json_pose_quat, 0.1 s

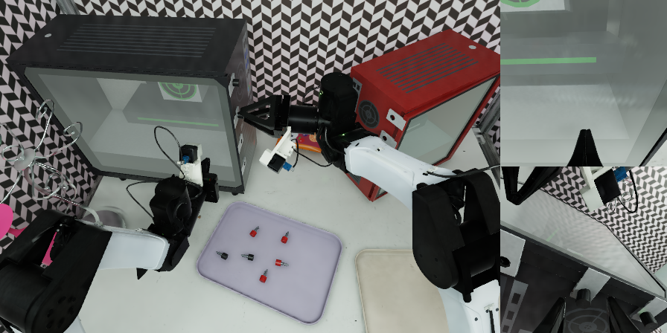R 495 62 279, 14 99 1, -49 6 87, 39. L 470 169 151, 98 -16 -12, -16 -99 0, 0. Camera 2 -2 725, 62 9 -78, 5 -100 -8
{"right": {"position": [0.495, 0.062, 0.279], "rotation": [0.229, -0.128, 0.691, 0.673], "gripper": 0.039}, "left": {"position": [0.470, 0.169, 0.151], "rotation": [0.054, 0.747, -0.060, 0.660], "gripper": 0.000}}

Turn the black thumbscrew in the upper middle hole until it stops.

{"right": {"position": [0.497, 0.065, 0.279], "rotation": [0.227, -0.126, 0.692, 0.674], "gripper": 0.038}, "left": {"position": [0.472, 0.169, 0.151], "rotation": [0.052, 0.747, -0.059, 0.661]}}
